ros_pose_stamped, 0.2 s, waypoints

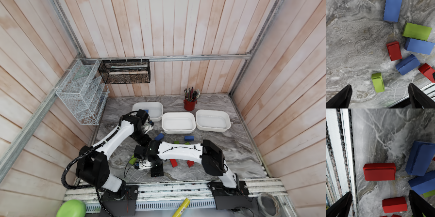R 110 94 74, -3 1 -100, 100 9 -3, 86. L 253 182 127, 6 -5 -100, -65 -76 0, 82. Camera -121 48 897, 63 0 -78, -3 -100 -2
right_pose: {position: {x: 0.1095, y: 0.0941, z: 0.0743}, orientation: {x: -0.673, y: -0.739, z: 0.006, w: 0.016}}
right_gripper: {position: 0.0858}
left_pose: {position: {x: 0.2526, y: 0.1824, z: 0.1271}, orientation: {x: 0.938, y: -0.344, z: 0.036, w: 0.015}}
left_gripper: {position: 0.0825}

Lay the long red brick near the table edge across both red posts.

right_pose: {position: {x: 0.1099, y: 0.0986, z: 0.0703}, orientation: {x: -0.654, y: -0.757, z: 0.005, w: -0.004}}
right_gripper: {position: 0.0864}
left_pose: {position: {x: 0.2526, y: 0.1823, z: 0.1273}, orientation: {x: 0.938, y: -0.344, z: 0.036, w: 0.015}}
left_gripper: {position: 0.0830}
